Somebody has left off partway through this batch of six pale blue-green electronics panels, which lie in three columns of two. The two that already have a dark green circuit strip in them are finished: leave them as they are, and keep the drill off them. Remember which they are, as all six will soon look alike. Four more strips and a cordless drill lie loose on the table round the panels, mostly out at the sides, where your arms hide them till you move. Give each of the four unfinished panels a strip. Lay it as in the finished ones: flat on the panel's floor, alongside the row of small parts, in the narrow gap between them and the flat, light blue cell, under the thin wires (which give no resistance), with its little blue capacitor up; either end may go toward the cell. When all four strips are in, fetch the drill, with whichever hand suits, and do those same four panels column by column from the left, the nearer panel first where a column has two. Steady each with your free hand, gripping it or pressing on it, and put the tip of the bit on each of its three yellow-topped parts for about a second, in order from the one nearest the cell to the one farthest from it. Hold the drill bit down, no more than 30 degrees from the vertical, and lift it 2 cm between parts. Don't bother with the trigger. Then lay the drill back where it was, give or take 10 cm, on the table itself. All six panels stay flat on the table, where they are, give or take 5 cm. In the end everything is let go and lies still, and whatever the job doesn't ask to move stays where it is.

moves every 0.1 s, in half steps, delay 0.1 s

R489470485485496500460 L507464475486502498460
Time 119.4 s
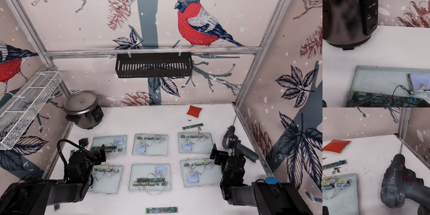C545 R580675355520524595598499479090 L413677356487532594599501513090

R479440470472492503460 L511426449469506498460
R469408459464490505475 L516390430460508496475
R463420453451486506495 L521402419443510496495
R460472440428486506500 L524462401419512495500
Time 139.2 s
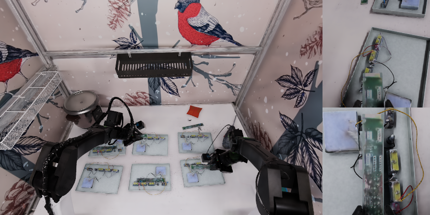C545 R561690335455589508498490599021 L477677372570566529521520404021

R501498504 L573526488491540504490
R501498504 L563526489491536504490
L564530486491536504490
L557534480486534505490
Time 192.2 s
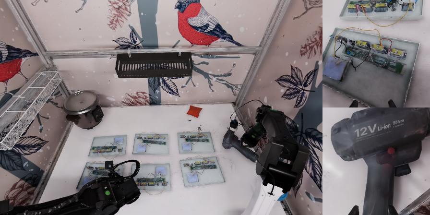C545 R609683362492599508570500571028 L442678314462568563593527527027

L499492504
hold
hold
hold
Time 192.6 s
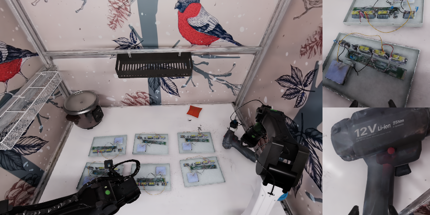C545 R609683362492599508570500571028 L441677315461566564592527528027

hold
R502504501500500500540
R503508503500500500540
R505510503500500500525
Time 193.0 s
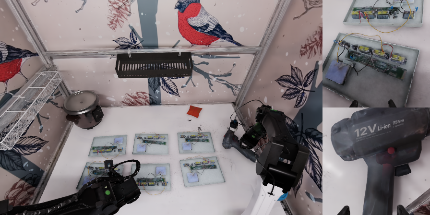C545 R609683362492599508570500571067 L441677315461566565592527528027

R505512505500498500505
R505514505
R504518507
R504538507
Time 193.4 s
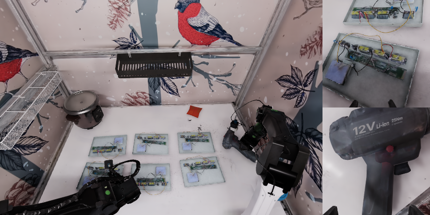C545 R609683362492599508571500571071 L441677315461566565592527528027

R502554507
R501566504
R498558499
R499552502
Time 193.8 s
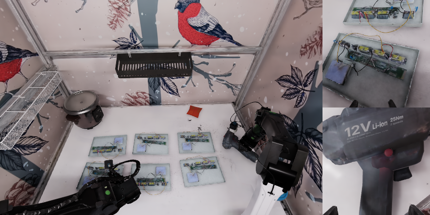C545 R610688362492599508571500571071 L441677315461566565592527528027

R499544502
R499544502
R498544499
R499542498
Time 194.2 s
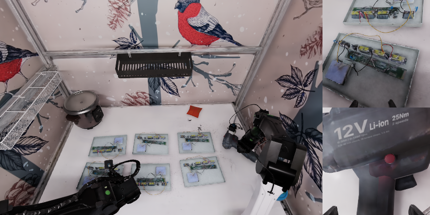C545 R610692363492599510571499571071 L441677315461566565592527528027

R497542497
R497540495
R497540495
R497534495
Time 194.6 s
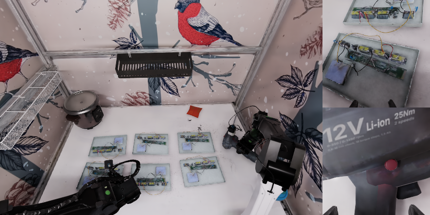C545 R610695363492599510571498571071 L441677315461566565592527528026

R497528495
R497524495
R498524493
R496524493
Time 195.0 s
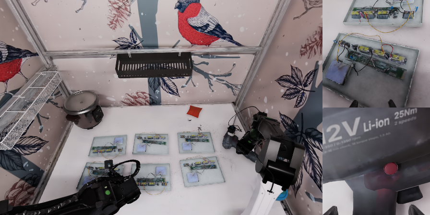C545 R610696363492599510571498571071 L441677315461566565592527528026

R496520493
R497512495
hold
hold
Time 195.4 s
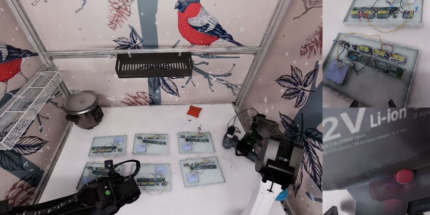C545 R610698362492599508570500571071 L441677315461566564592526528026

hold
hold
hold
R500498500500500500460
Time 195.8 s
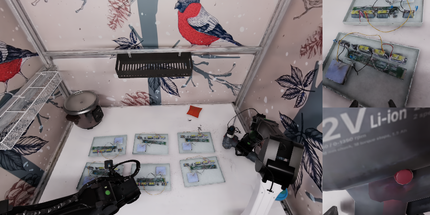C545 R610698362492599508570500572071 L441677314461566564592527528026

R500498500500500500460
R500498500500500500460
R498498499498500499460
R498498499498500499460
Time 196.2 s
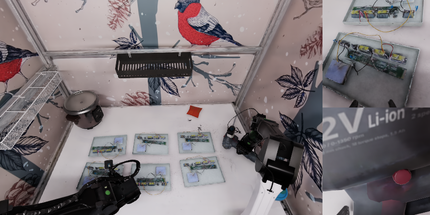C545 R610698363492599509570500571048 L441677314461566564592527528026

R498498499498500499460
R498468499
R501438498
R501410498
R500384500
